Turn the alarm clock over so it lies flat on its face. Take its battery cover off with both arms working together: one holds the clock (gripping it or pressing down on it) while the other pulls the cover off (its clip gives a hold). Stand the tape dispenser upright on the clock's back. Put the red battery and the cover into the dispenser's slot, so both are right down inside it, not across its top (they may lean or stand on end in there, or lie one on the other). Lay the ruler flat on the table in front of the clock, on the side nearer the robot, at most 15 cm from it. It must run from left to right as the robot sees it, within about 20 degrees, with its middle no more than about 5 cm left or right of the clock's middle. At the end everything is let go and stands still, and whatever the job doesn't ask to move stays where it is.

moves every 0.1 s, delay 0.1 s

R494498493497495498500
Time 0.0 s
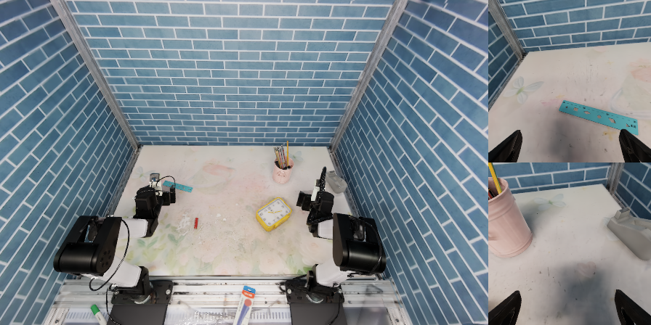C549 R581706380512548587599503485092 L410696383486536592599512510093

R488497485493490496500
R478494471488481493500
R469495460484473492500
R461504450480467492500
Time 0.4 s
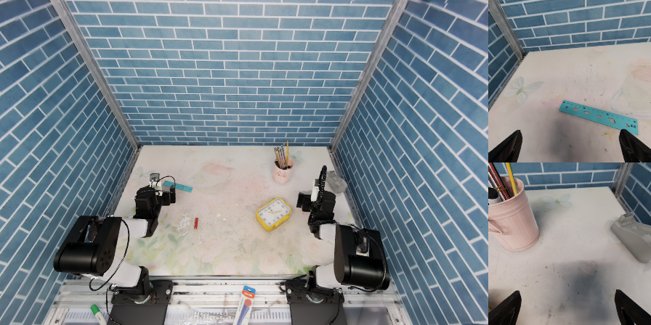C549 R578701377506550587600498494092 L410696383486536592599512510093

R457514443476463492500
R454521439476460494500
R453521437478458496500
R453529439483459500500
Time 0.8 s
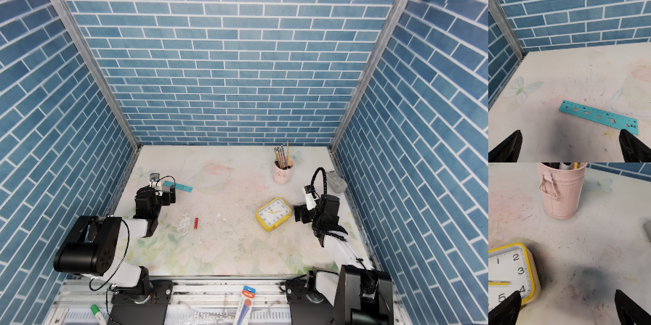C549 R567701362484563576596491528092 L410696383486536592599512510093

R453538440486460502500
R461543451489467504500
R469543460492474505500
R480525477497483504500
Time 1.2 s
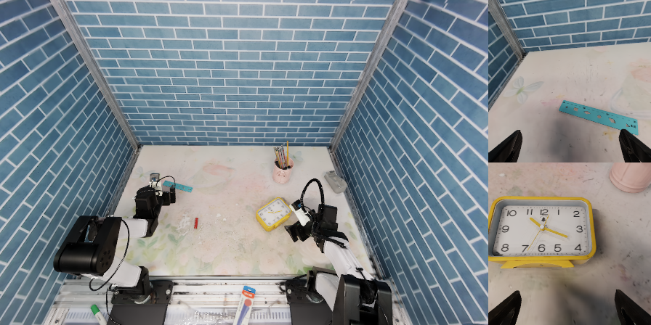C549 R556712347461573556580497559092 L410696383486536592599512510093

R488508490501490503500
R493496499504494503500
R494496500503496503500
R495497498501497503500
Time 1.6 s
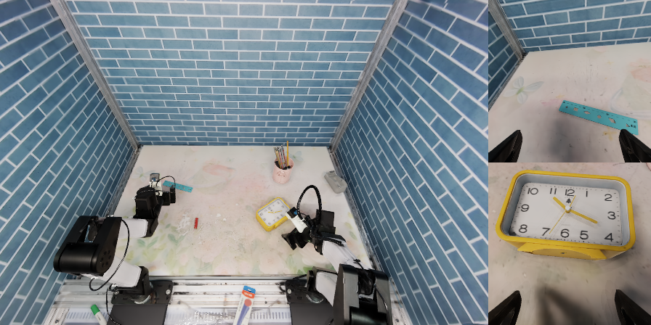C549 R553717343456574551575499566092 L410696383486536592599512510093

R495498497500497503500
R496499497
R497500497
R498501497
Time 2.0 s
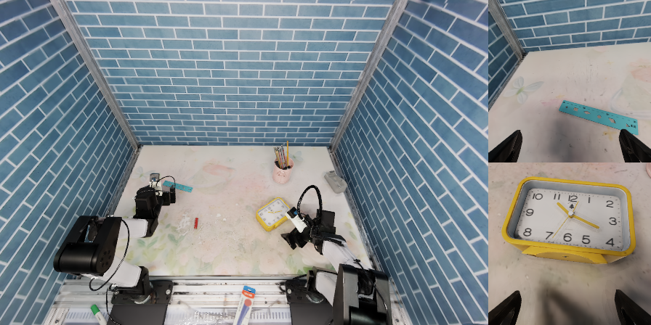C549 R552716343453572551573499568092 L410696383487536592599512510093

R499501497
R500502498
hold
hold
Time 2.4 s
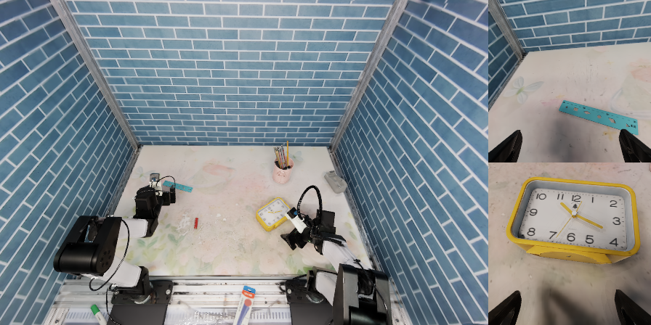C549 R552716342452572550573501569092 L410696383487536592599512510093

hold
R497502504504501503500
R494503509507501506500
R491504513511502509500
R490500519514502511500
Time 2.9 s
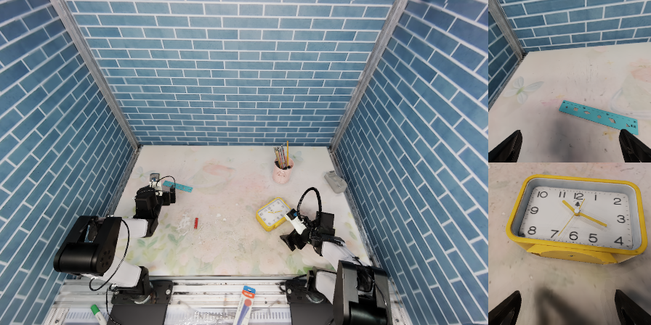C549 R551719342450570551573502569092 L410696383487536592599512510093

R491493523514502508500
R492487526512501505500
R493484525511501502500
R494487520507501501500
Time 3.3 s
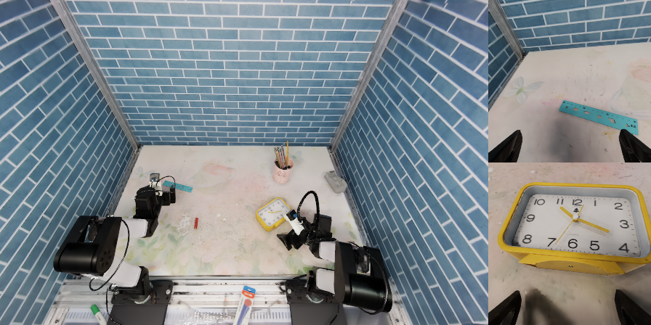C549 R548721345446563556574503568092 L410696383487536592599512510093

R496489516506502501500
R498491514505502500500
R498493511504502500500
R497494508503502499500
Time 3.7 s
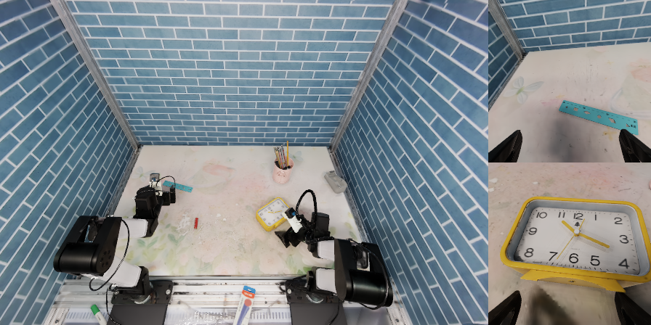C549 R546719347444560557573503568092 L410696383487536592599512510093

R497495506503502499500
R496495505503502499500
R498495505503503499500
R499496505503504499500
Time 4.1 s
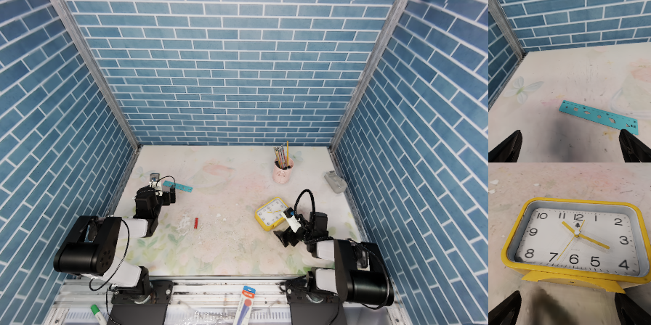C549 R545719347444560557573503568092 L410696383487536592599512510093

R500496506503506499500
R500496507503508499500
R500496507503509499500
R500496508502510500500
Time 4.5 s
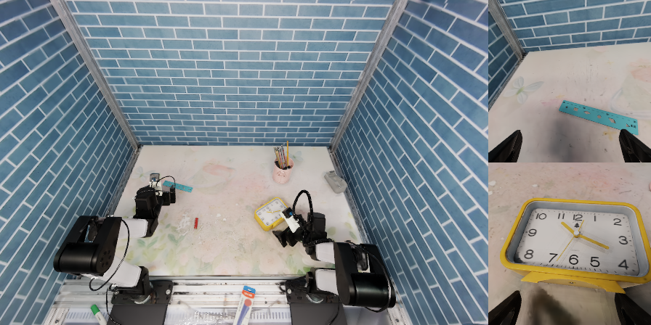C549 R544719347447560559575502566092 L410696383487536592599512510093

R501495509502510500500
R501495510503510500500
R502495510503508500500
R502495510504507500500
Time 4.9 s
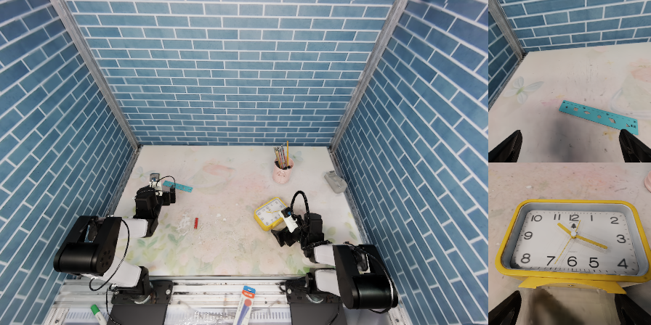C549 R543719348450561562579502561092 L410696383487536592599512510093

R503494510503505499500
R502495509503504499500
R502495509503503499500
R502495510503503500500
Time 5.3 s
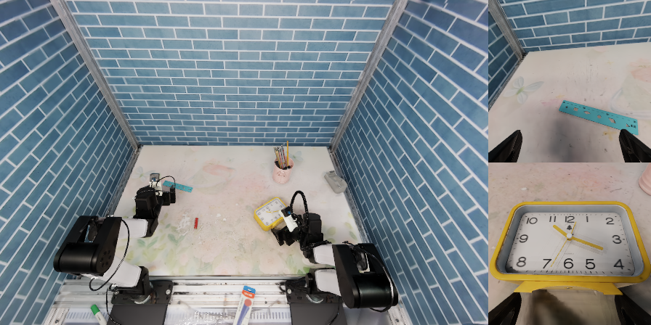C549 R544719349452561563581502559092 L410696383487536592599512510093

R501494510503503500493
R501493511504503500493
R501491512505503499486
R501491511505502499488
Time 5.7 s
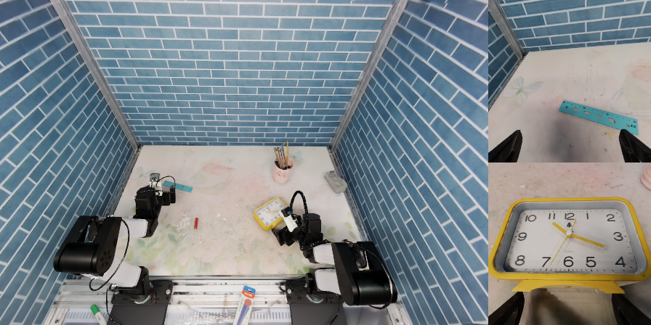C549 R544720349452562563581503559084 L410696383487536592599512510093

R501491511505502499493
R501491511505502500500
R501492510504502500500
R500493508503501500500
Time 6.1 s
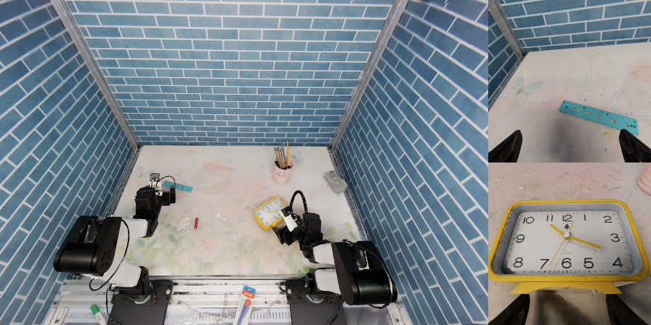C549 R544719350453561564581502558075 L410696383487536592599512510093

R500495505
R500498502
hold
hold
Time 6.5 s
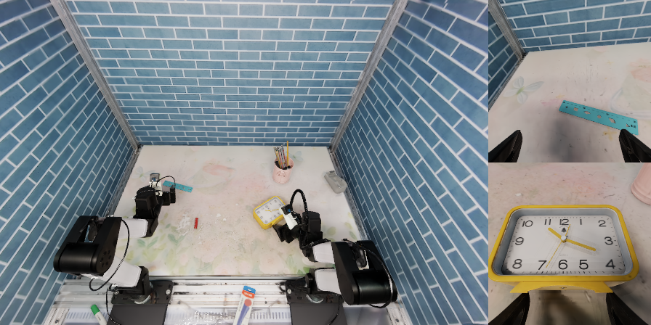C549 R544718351454559566582500557075 L410696383487536592599512510093

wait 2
R501500498
R502500497500501500500
R503500495500498500515
R503501493499495500515
R501504492498491500511
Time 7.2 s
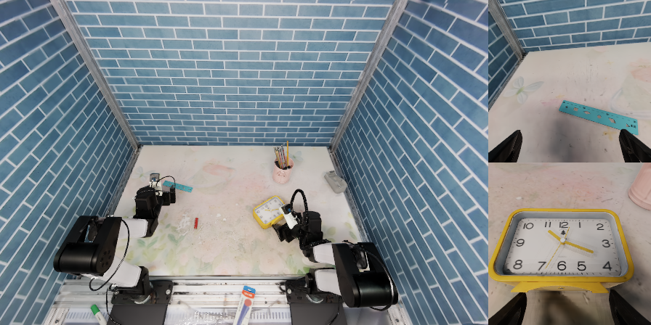C549 R544717352454558567582499557085 L410696383487536592599512510093

R499505491498487500500
R495504493498486500500
R494505492498487500500
R492505492497490500500
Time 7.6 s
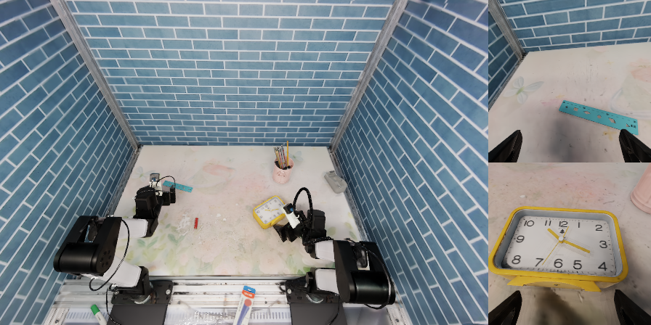C549 R545716352449558564577498563091 L410696383487536592599512510093

R493506493497493500500
R493506493497495501500
R493506492497496501500
R492504491497497501500
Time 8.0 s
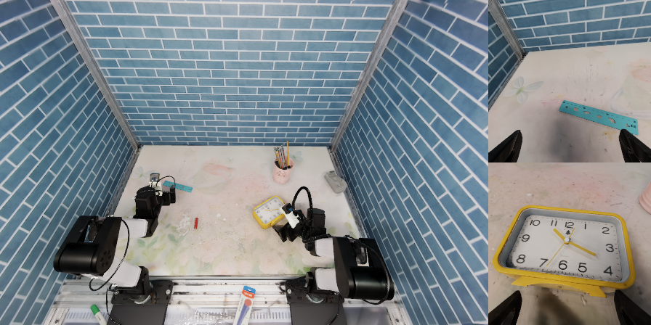C549 R544717352447558561575498567091 L410696383487536592599512510093

R491503491498497501500
R493503492
R497504493
R499505493
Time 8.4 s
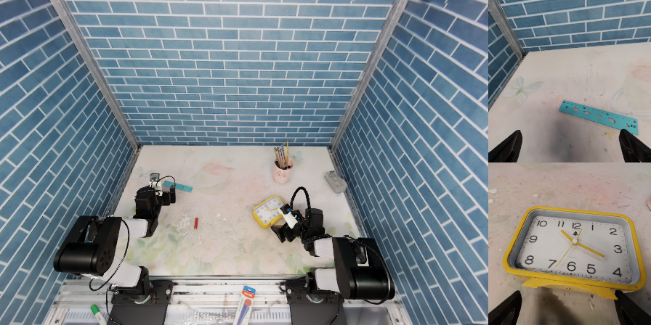C549 R542716351445558560573499569091 L410696383487536592599512510093

R499505493
R499505493
R499505493
R499505494
R499504495
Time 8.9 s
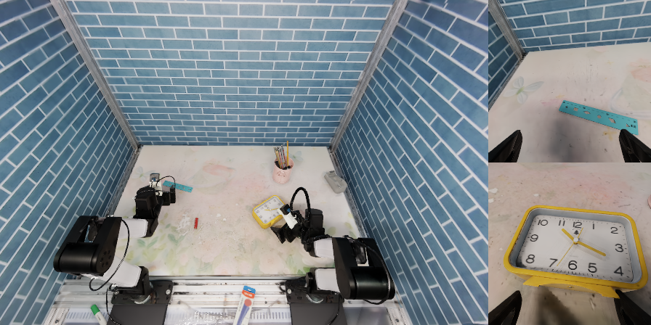C549 R542717351445558560573499569091 L410696383487536592599512510093

R499503496
R499502497
R500501498
R500501498
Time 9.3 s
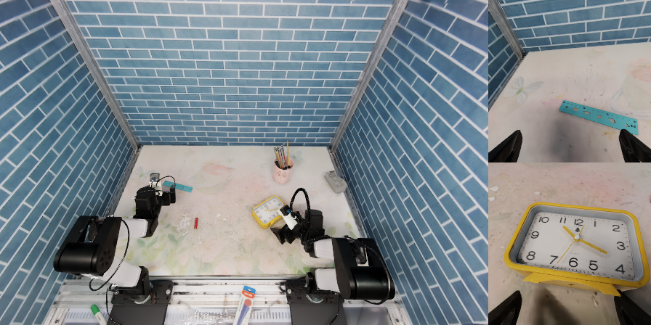C549 R542717350445559559573500569091 L410696383487536592599512510093

hold
hold
hold
R498501499
R497501500499501500500
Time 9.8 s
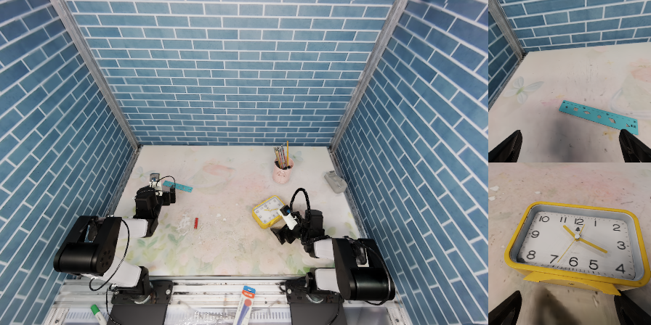C549 R542717350445559559573500569091 L410696383487536592599512510093

R496501501499503500500
R496501502500505500500
R498500505501507500500
R499498508502509500500
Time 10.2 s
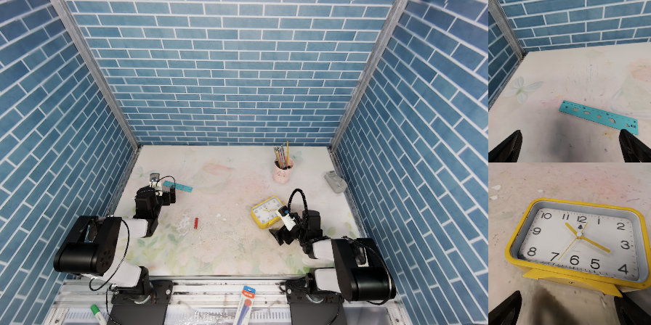C549 R540718349445560558573502568091 L410696383487536592599512510093

R501497510502510500500
R501496511502511500500
R502496511502511499500
R502496512503511499500
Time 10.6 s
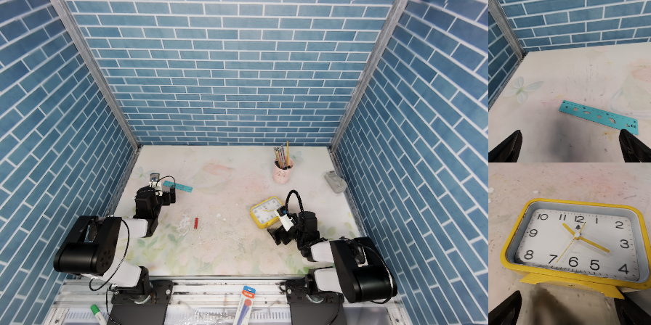C549 R539719349449561561578502563091 L410696383487536592599512510093

R503496512503509500500
R503496512503507500500
R504495512503505500500
R502495511503503500500
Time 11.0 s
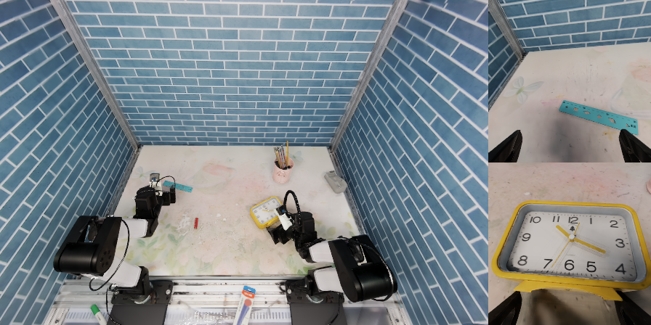C549 R539719350453561564581502558091 L410696383487536592599512510093

R502494512504503500500
R502494512504503500500
R501493513504502500493
R501492513504502500493
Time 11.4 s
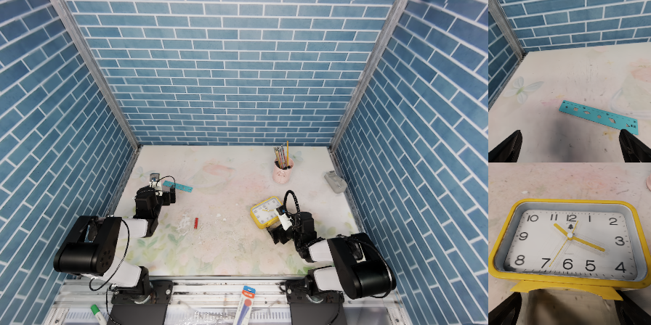C549 R539720350453562563582502558090 L410696383487536592599512510093

R501492513504502499486
R501491513505502500489
R500491512505502500494
R500492512504501500500
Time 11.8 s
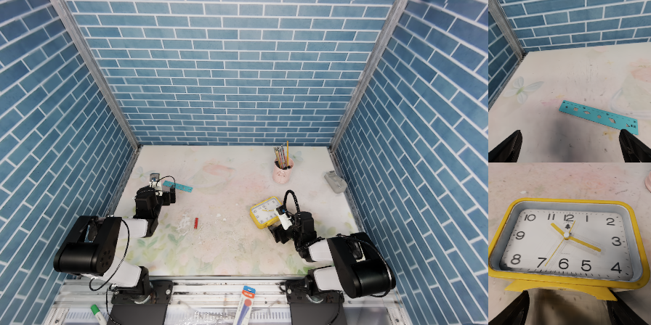C549 R539720351454562564582502557075 L410696383487536592599512510093

R500492511504501500500
R500492510504501500500
R501493508504501500500
R501496506
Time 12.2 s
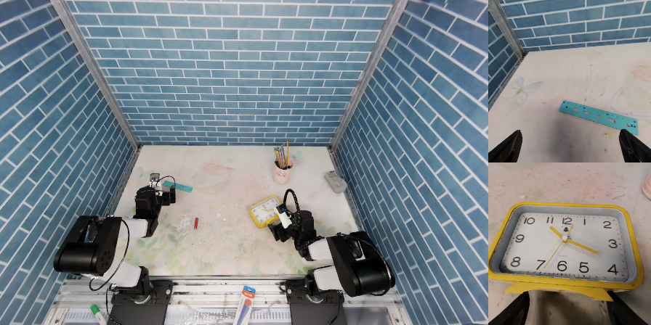C549 R539719352454560565582501557075 L410696383487536592599512510093

R500497504
R500498502
hold
hold
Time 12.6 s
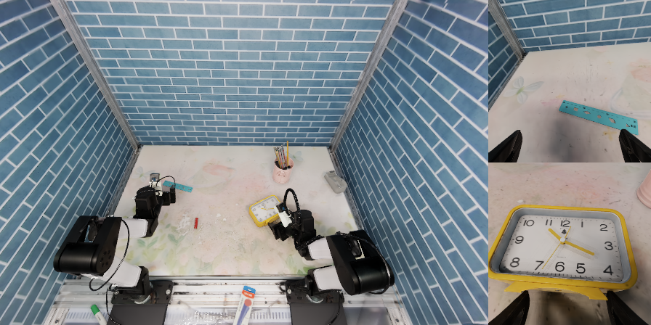C549 R539718354455559567583500556075 L410696383487536592599512510093

hold
R503503496497501499500
R505506493495503498500
R506506492495505498513
R506506492495506498513
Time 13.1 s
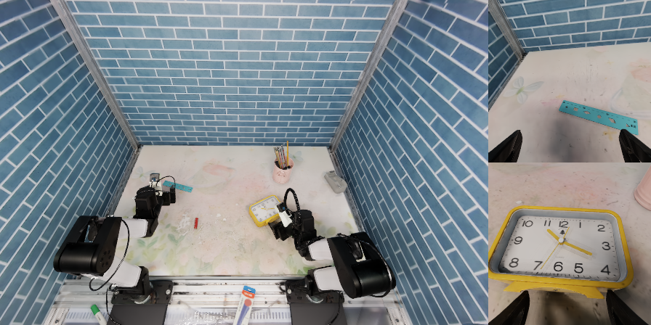C549 R540717354456559568583499555078 L410696383487536592599512510093

R503507491494506499512
R502508490494507499505
R499508489495505499500
R497507490496504499500
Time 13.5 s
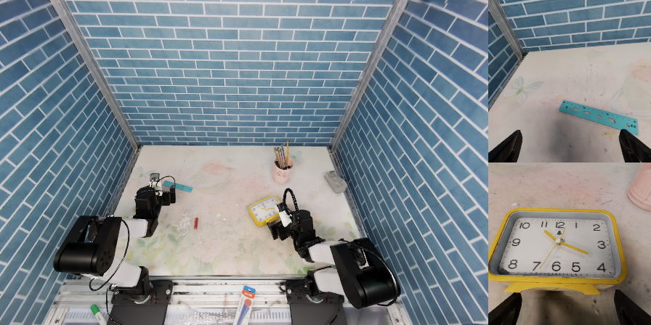C549 R539716354460560569586499551091 L410696383487536592599512510093

R497508490496501499500
R497508490496499499500
R499508490496499499500
R500508491496499499500
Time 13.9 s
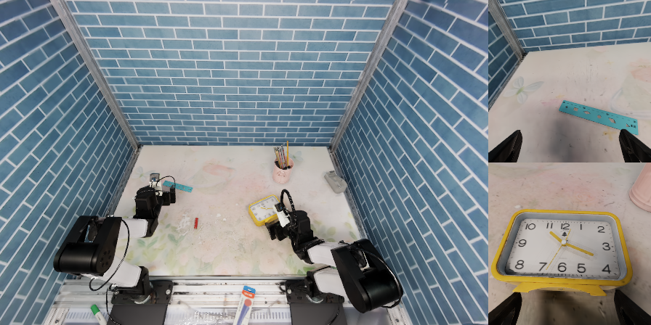C549 R538716353460560570586499551091 L410696383487536592599512510093

R501508491496499499500
R502509492496500499500
R502509492496500499500
R502509492496500499500
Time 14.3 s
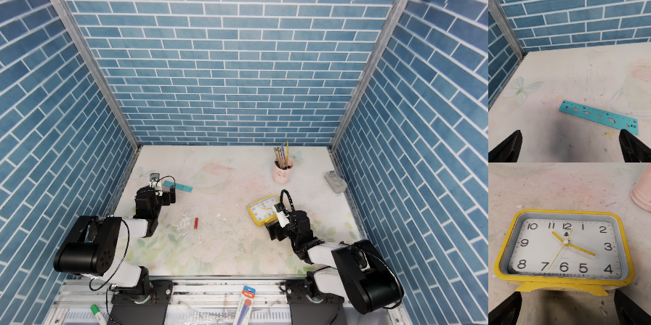C549 R537716353460560569586499551091 L410696383487536592599512510093

R501508492497500499500
R501507493
R501505495
R501502499
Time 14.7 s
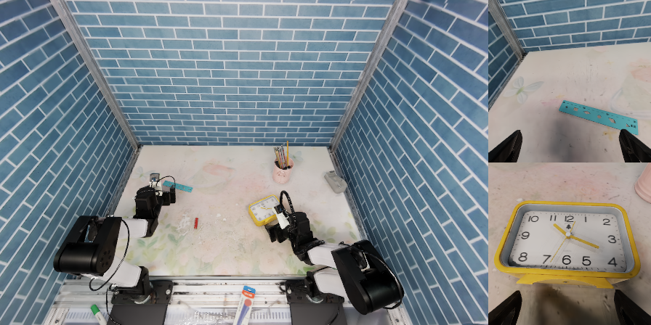C549 R538717351460562568586499551091 L410696383487536592599512510093

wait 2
R500499501
R499499502500501500500
R498499502
R497498503
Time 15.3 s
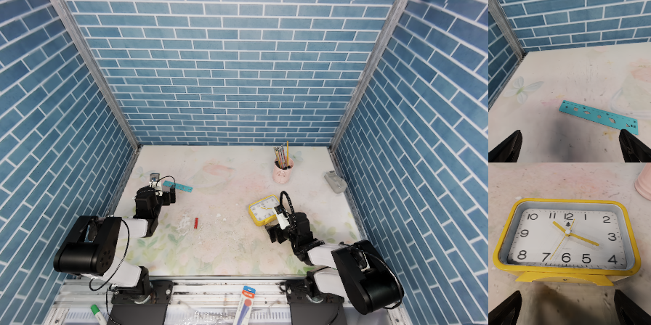C549 R538718351461562568586499551091 L410696383487536592599512510093

R497498504501501501500
R497498506
R496497508
R495495509502501501500
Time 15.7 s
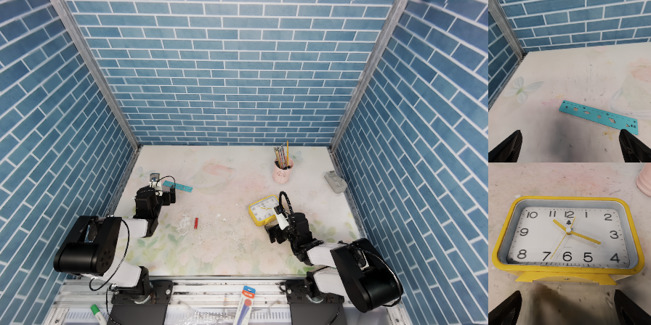C549 R538719350461563567587500550091 L410696383487536592599512510093

R494493512503501501500
R493491513503502501500
R494491514504502501500
R494491514504501501500
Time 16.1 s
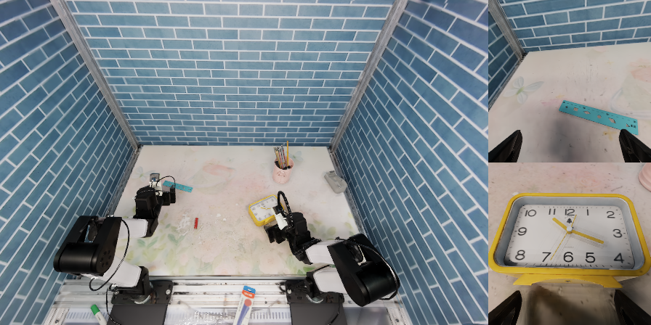C549 R537720351462564567587500549091 L410696383487536592599512510093

R495492513503501501500
R494492513503500501500
R494491511503500501500
R495493509
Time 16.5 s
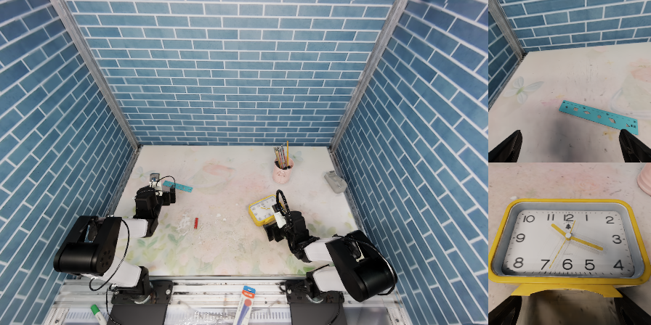C549 R536719353463564567588500548091 L410696383487536592599512510093

R496493508
R496493508
R496493508
R496494508
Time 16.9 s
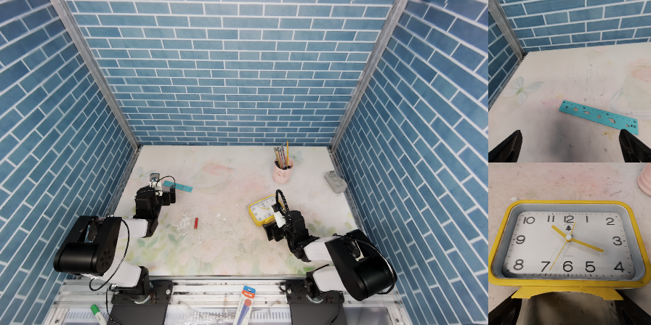C549 R536719353463564567588500548091 L410696383487536592599512510093

R497495506
R498496504
R498496503
R499496503
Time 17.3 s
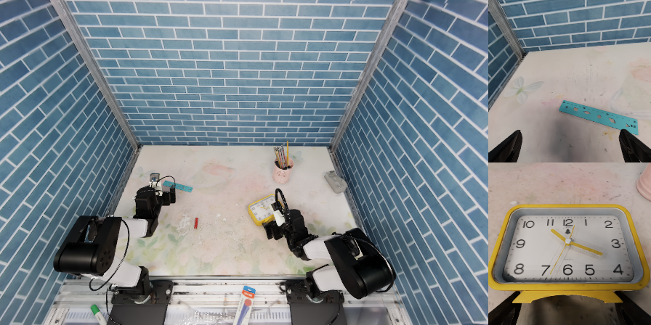C549 R535718354463563568588500548091 L410696383487536592599512510093

R499497502
R499498501
hold
hold
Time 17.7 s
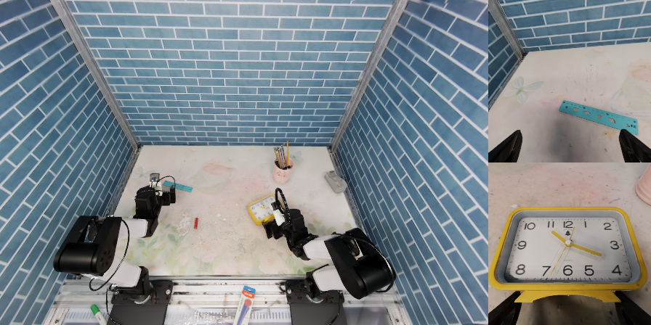C549 R535718355463562569588499548091 L410696383487536592599512510093

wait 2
R500500501
R500500501500500500493
R499500501500500500493
R500501501500500500486
R500501501500500500487
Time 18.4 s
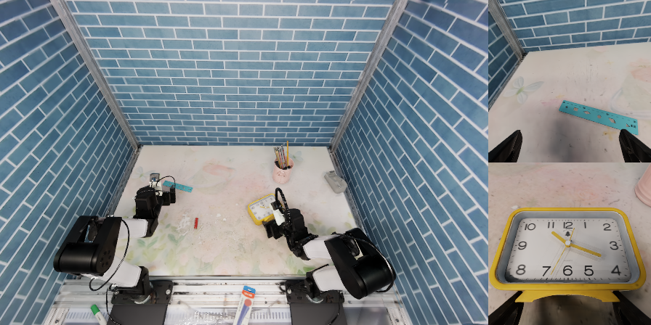C549 R535717355463562569588499548087 L410696383487536592599512510093

R500501500500500500493
R500501500500499500493
R500501500499499500493
hold
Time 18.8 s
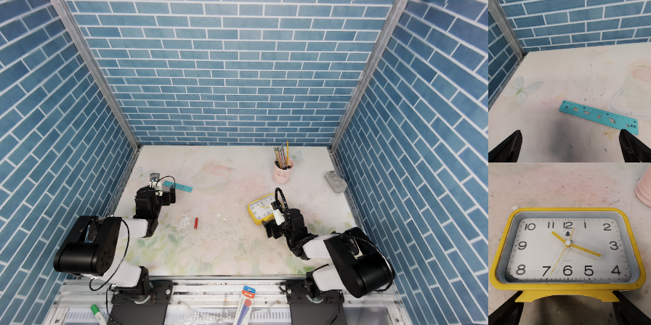C549 R535717355462562569588499548087 L410696383487536592599512510093

hold
hold
hold
hold
hold
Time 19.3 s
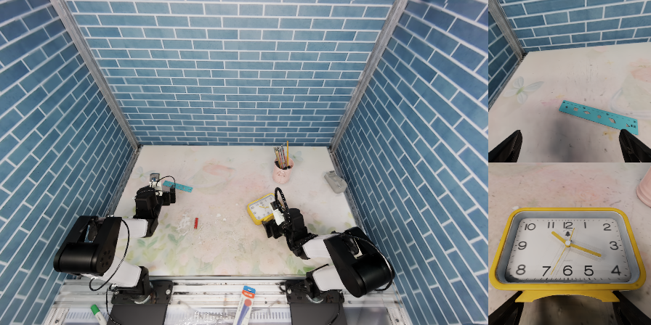C549 R534717355462562568587499549087 L410696383487536592599512510093

hold
hold
hold
R502502497498501499490
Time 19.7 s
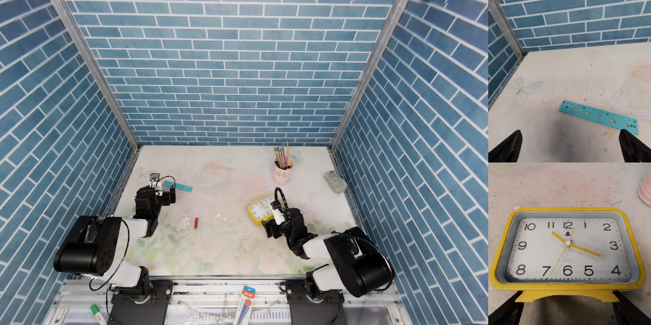C549 R534717355461562568587500549087 L410696383487536592599512510093

R502503495496501498490
R503501493494500497490
R503500491492500496490
R502496491490497494490
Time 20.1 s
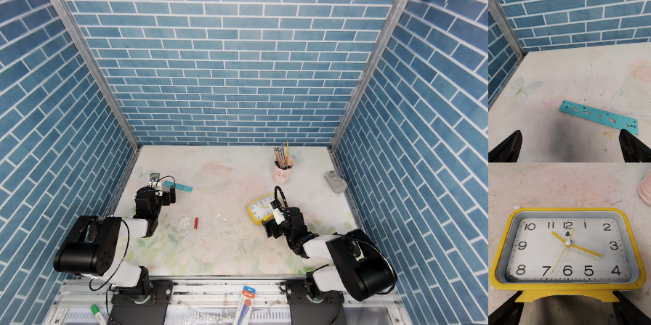C549 R534717355462564567587500550087 L410696383487536592599512510093

R499493491488495493490
R497489493487490491490
R494485493487487491490
R492484492487482489490
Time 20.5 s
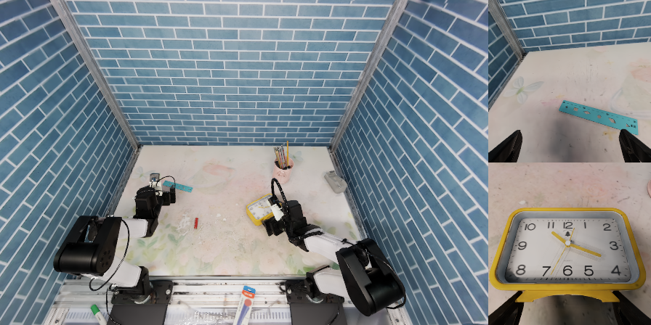C549 R533713355462573557584501554087 L410696383487536592599512510093

R491484490487478488490
R489487489485473486490
R489490487484470484490
R489492486483468482490
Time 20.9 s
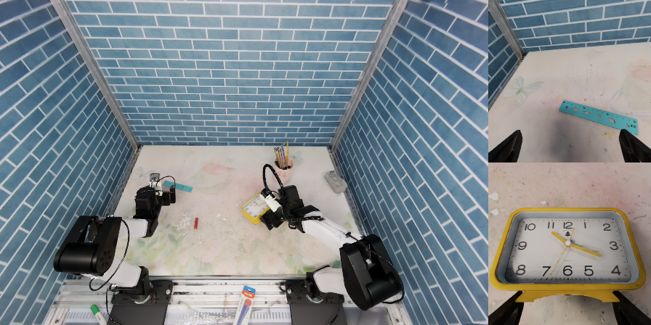C549 R529705356460582541571499570087 L410696383487536592599512510093

R490491484484466481490
R489491483484465478490
R490491482485464477490
R494491484486464474490
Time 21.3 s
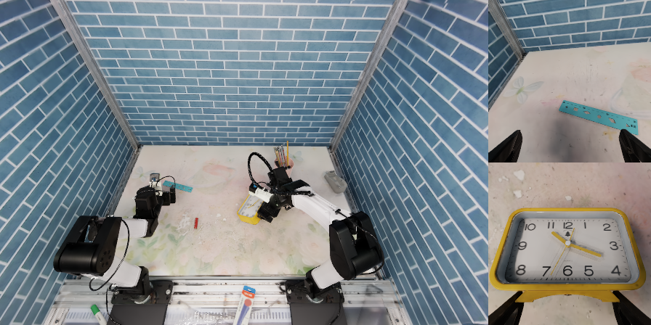C549 R523700358466592518546499589087 L410696383487536592599512510093

R499491485488464471490
R501491487490464469490
R503490488491464467490
R504489491494464464490
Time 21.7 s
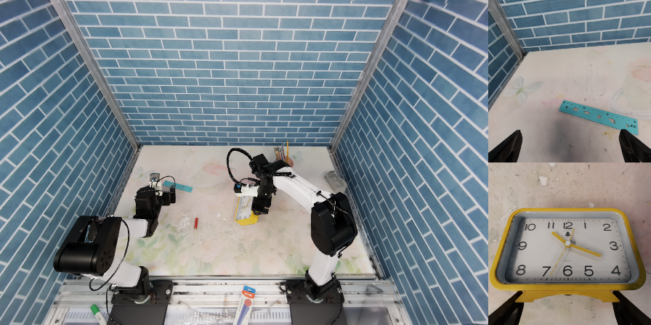C549 R517695360485599504512498599087 L410696383487536592599512510093

R506488494496464462490
R505487498501465461490
R504486502504465460490
R501487507509467460490
